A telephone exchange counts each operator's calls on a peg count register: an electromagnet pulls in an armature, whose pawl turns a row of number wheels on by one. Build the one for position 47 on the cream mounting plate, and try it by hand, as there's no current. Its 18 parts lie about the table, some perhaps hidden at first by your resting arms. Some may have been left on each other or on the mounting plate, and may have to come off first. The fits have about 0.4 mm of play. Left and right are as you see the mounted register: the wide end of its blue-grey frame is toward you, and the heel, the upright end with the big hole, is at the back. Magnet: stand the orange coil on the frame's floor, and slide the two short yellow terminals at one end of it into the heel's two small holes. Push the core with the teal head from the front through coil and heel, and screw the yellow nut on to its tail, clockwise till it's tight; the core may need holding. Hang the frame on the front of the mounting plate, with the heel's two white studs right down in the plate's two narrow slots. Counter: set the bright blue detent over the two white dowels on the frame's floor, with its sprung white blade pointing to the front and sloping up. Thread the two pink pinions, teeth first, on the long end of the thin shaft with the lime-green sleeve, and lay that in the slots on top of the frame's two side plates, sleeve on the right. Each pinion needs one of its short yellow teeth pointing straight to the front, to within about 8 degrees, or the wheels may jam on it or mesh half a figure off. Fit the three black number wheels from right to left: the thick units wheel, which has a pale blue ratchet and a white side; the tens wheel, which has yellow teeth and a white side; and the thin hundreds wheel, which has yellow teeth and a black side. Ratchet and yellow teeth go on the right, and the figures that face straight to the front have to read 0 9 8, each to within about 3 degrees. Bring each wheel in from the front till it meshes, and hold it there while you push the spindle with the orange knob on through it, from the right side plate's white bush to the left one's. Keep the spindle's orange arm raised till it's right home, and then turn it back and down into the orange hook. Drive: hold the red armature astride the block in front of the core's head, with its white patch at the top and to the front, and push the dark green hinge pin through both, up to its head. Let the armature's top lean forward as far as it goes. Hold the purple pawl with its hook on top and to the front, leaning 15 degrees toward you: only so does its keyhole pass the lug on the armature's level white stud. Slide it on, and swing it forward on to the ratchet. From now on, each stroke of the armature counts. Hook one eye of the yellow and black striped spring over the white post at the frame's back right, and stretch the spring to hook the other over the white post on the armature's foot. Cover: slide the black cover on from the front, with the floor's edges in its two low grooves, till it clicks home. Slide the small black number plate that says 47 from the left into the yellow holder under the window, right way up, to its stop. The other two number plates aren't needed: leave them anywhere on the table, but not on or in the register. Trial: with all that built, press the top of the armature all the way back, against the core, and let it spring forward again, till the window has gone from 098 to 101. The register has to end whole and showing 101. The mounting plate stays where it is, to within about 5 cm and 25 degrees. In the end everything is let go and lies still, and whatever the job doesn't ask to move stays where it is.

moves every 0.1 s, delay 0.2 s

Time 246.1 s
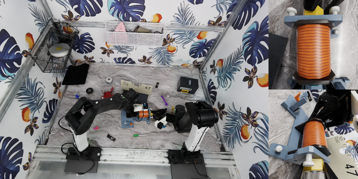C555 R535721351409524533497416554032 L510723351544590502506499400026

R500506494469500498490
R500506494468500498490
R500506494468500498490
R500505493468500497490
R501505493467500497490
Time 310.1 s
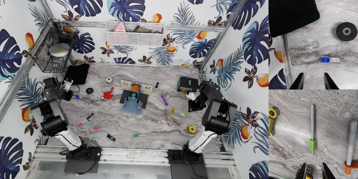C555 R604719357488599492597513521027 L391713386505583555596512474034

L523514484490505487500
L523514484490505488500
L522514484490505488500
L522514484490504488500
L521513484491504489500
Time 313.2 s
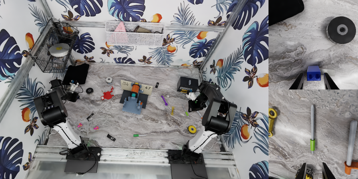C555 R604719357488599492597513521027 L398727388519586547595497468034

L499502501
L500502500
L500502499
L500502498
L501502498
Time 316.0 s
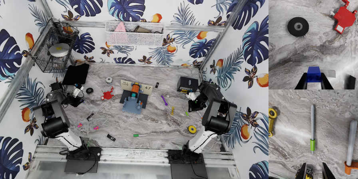C555 R604719357488599492597513521027 L415717373538582543584488447022

L537483469505515492490
L539483469505516492490
L539484469505515492490
L540484468505515491490
L540484467505515491490
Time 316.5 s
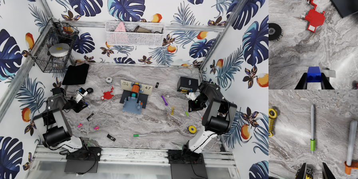C555 R604719357488599492597513521027 L426713362551577539573485433022

L537485469504515491490
L538484468504515491490
L539484467504515491490
L538485467504514491490
L538484467504514490490
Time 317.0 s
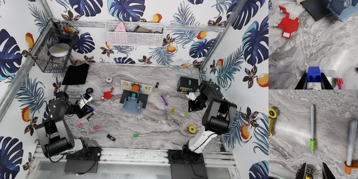C555 R604719357488599492597513521027 L438709351563571532559483421022

L538484466503514490490
L536485468502512490490
L537485468502512490490
L538485468502512490490
L533486472502510491490
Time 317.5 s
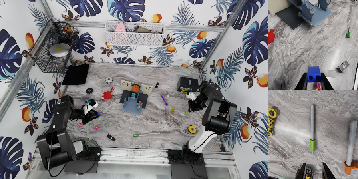C555 R604719357488599492597513521027 L451704340573564523544483412022

L535486475502511492490
L539486479502511493490
L532489484501508494490
L532490496503508497490
L534491507504509500490
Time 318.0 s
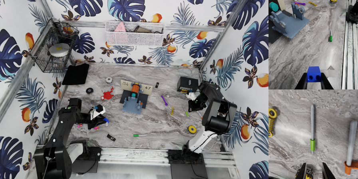C555 R604719357488599492597513521027 L465701329580559511524485404022

L532492509504509501490
L529493522505508506490
L527493534507507510490
L524493533508507510490
L522496535508507511490
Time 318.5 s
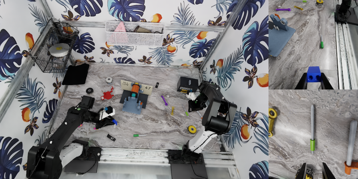C555 R604719357488599492597513521027 L478699331579561498508486401022

L520496537508507512490
L518495534508507511490
L519497532507508512490
L518497531506509513490
L517497529505509512490
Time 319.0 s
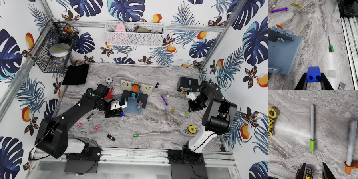C555 R604719357488599492597513521027 L488699343570571492498491400022

L517498530505509513490
L516499529505509514490
L515498526504509513490
L516498527504508512490
L515498526504508511490
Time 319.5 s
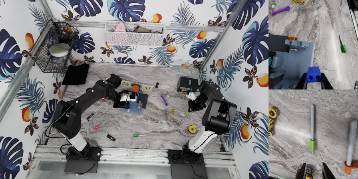C555 R604719357488599492597513521027 L499699357558580489487496401022

L517497526505507510490
L511498519504506508490
L508504512503504506490
L506508508503503504490
L507510507503502502490
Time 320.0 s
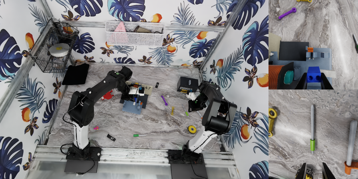C555 R604719357488599492597513521027 L506699367550586489479500402022

L508507507503502501490
L506506506503501500490
L505505505503501500490
L504506504503501500490
L503508502
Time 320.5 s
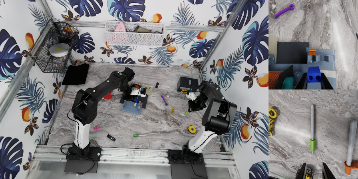C555 R604719357488599492597513521027 L508703368549586488478499402022

L502512500
L502512500
L501509499
L500506499500500502490
L499504499
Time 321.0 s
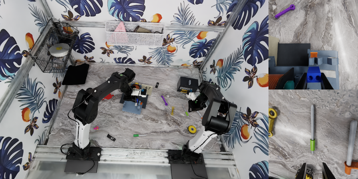C555 R604719357488599492597513521027 L509705369549586489477500403022

L499503500
L499503500
L499503500
L499502500
hold
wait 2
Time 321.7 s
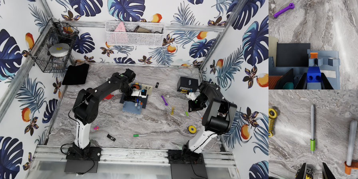C555 R604719357488599492597513521027 L509706369548587489477500403021

hold
hold
L502500500
L504502499500501499490
L505503499500502499490
L505504498
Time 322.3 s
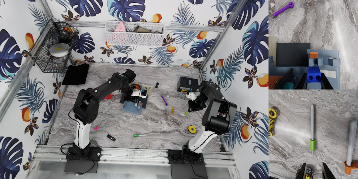C555 R604719357488599492597513521027 L509707368548587489477500403021

L504503499
L503501500
L502500501
hold
hold
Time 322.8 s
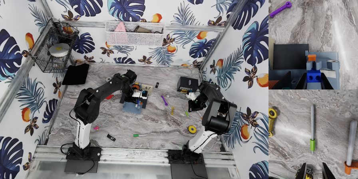C555 R604719357488599492597513521027 L510708368547587487476499403021

hold
hold
hold
hold
hold
hold
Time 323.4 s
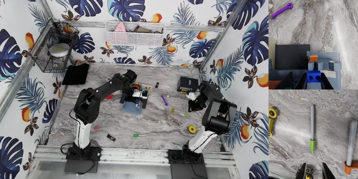C555 R604719357488599492597513521027 L511708368548587488476500403022

L500501498
L501500498
L501500498
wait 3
L501502499
L501504500
L501505500
L501506500
L501506500
L501506500
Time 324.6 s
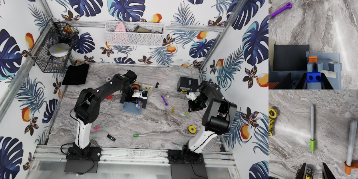C555 R604719357488599492597513521027 L511709368548587487476499403022

L501504500
L501503500
hold
hold
hold
